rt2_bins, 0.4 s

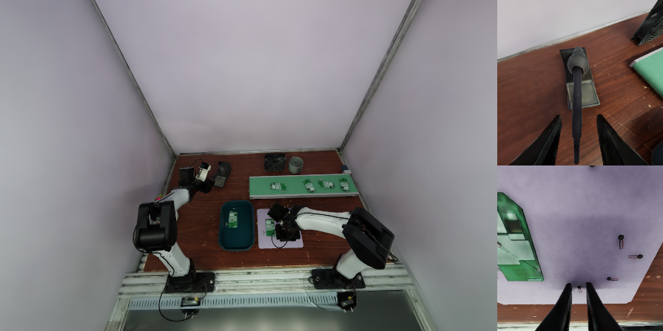R 172 -115 16, 1 0 -100, 0 -100 0, 17. L 458 268 101, 69 -33 -64, -44 -90 -1, 47. Camera -106 35 898, 64 1 -77, -2 -100 -3

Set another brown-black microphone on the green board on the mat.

0 129 128 129 127 129 129 255 128 128 128 128 128 128 114
